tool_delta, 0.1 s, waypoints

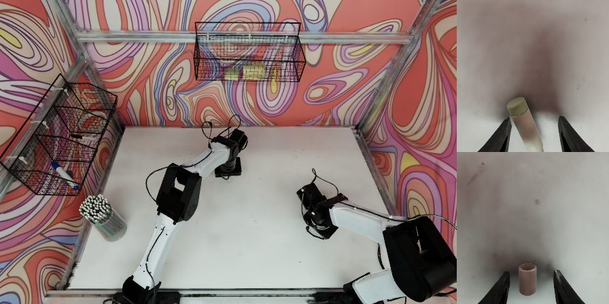R 326 863 368, 30 92 26, 66 0 -75, 45. L -8 866 588, -3 97 23, 100 1 10, 51. Camera 880, 0 78 63, 100 0 0

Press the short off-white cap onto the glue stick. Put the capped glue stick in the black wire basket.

R496496502501500497484 L499498504499501500484
